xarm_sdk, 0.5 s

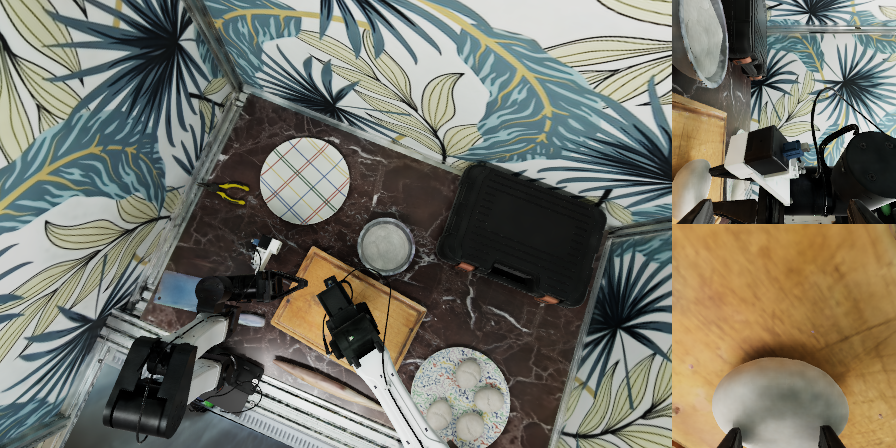R 244 61 66, -1 -1 -100, 78 -63 0, 39. L 279 204 152, 47 -88 0, 1 0 100, 74. Camera 331 141 909, 14 6 -99, 42 -91 0
right.set_servo_cartesian([243.9, 60.8, 66.5, -179.9, 0.8, 51.2])
right.set_gripper_position(360)
left.set_servo_cartesian([278.8, 203.6, 151.8, 90.2, 0.5, 27.9])
left.set_gripper_position(691)

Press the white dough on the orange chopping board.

right.set_servo_cartesian([241.6, 48.8, 34.9, -181.2, 5.4, 51.1])
right.set_gripper_position(78)
left.set_servo_cartesian([278.9, 203.6, 151.6, 90.2, 0.5, 27.9])
left.set_gripper_position(695)
